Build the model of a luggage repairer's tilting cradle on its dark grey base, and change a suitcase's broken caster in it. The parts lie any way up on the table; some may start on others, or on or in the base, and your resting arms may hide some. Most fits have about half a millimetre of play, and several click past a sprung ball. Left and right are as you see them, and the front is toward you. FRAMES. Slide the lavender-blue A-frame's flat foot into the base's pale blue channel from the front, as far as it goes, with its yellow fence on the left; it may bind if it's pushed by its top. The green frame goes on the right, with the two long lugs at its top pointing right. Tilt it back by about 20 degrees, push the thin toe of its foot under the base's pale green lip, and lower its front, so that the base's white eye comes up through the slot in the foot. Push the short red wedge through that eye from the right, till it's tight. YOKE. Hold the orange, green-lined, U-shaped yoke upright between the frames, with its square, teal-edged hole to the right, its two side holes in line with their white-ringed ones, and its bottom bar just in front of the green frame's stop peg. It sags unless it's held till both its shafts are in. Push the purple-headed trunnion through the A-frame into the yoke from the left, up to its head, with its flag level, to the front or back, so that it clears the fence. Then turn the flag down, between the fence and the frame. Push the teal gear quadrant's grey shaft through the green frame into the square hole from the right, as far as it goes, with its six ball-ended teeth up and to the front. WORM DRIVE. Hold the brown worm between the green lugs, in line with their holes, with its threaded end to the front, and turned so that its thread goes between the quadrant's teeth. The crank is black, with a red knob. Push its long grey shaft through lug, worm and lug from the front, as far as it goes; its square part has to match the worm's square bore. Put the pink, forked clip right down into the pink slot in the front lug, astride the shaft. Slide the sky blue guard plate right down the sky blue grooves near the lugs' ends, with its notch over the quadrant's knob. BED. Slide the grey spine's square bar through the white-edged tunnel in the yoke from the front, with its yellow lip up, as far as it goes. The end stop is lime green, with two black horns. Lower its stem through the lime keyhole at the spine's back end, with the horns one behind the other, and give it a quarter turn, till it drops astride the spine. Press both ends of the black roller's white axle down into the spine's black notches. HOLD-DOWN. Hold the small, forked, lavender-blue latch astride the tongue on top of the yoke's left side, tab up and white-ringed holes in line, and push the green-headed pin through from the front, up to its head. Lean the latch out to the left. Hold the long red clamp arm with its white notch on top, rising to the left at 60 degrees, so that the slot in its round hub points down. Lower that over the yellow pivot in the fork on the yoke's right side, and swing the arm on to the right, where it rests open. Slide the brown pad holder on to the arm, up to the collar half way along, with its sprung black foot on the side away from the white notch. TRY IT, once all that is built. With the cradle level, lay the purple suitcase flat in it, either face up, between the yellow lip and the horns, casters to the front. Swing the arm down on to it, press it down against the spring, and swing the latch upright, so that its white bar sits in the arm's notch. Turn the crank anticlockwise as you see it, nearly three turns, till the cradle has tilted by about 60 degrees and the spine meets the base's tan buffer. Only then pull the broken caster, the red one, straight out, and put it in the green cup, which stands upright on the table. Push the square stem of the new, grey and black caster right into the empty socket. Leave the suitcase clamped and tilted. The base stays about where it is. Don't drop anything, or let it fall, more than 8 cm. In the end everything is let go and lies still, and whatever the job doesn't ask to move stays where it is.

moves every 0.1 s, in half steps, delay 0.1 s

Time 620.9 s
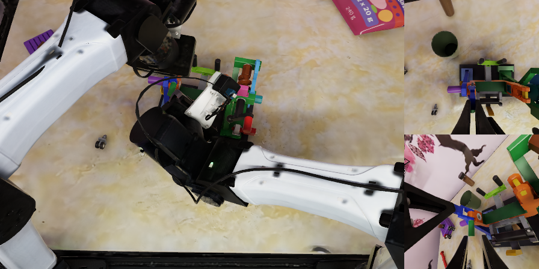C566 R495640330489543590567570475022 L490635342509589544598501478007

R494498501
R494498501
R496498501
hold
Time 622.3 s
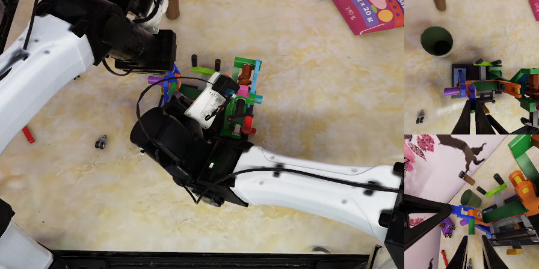C566 R494640330488543589566570475022 L487636342531587539595475480007

L502494502495502446494
L502494502493502446494
L502494504493502446494
L494502501494500452494
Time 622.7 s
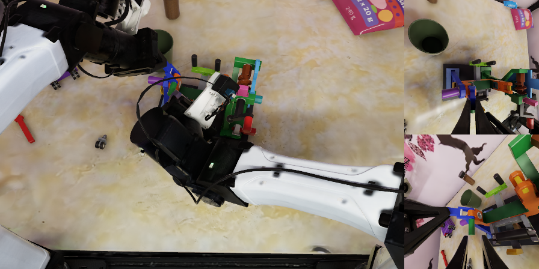C566 R494640330488543589567570475022 L485637343550579535586452483007

L488510500493496459494
L492506499496498470494
L498502498498498482494
L502500498501498492494
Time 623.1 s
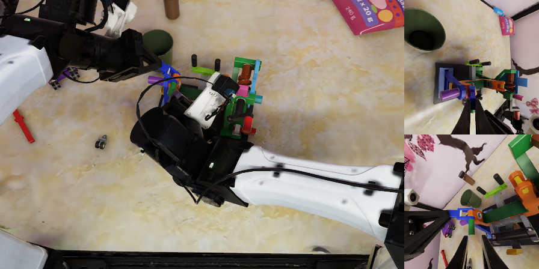C566 R494640330488543589567570475022 L484638343564570532576436487007

hold
hold
hold
L502498498502500498514
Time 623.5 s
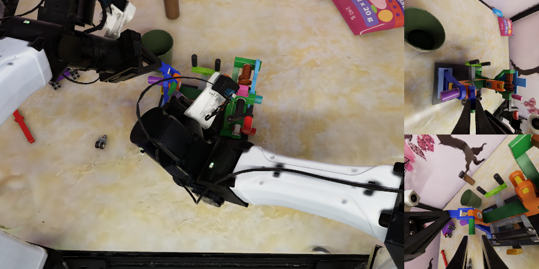C566 R494640330488543589567570475022 L483638343565569533575435488007

L502498498500500498512
L502498498500500498509
hold
hold
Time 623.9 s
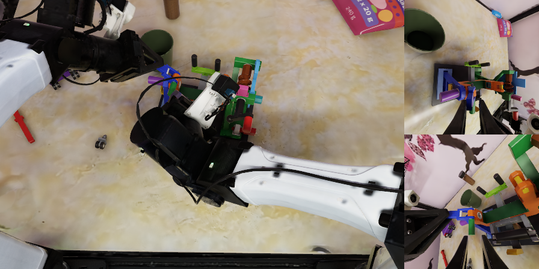C566 R494640330488543589567570475022 L484638343565568534575435488018

hold
L490488487498502500500
L479484478496504501500
L479484478496504502500
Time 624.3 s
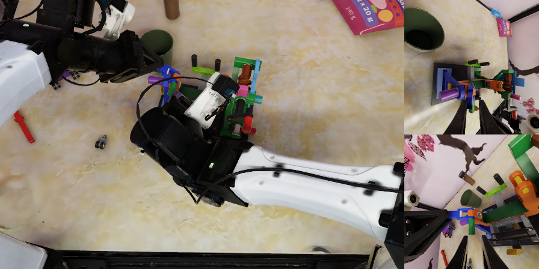C566 R494640330488543589567570475022 L483637343566568533574434488018

L469470480498502502500
L461456483502502502500
L468458490
L483468494506504501500
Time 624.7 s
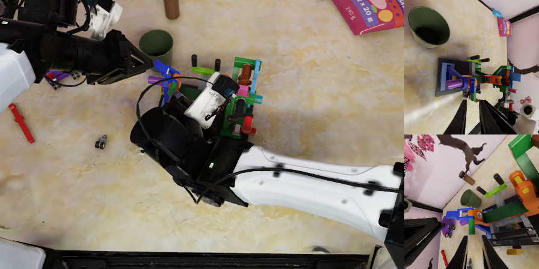C566 R494640330488543589567570475022 L478633340565568533574434490018

L499486494502506502500
L503498496
L502498498
L502496500
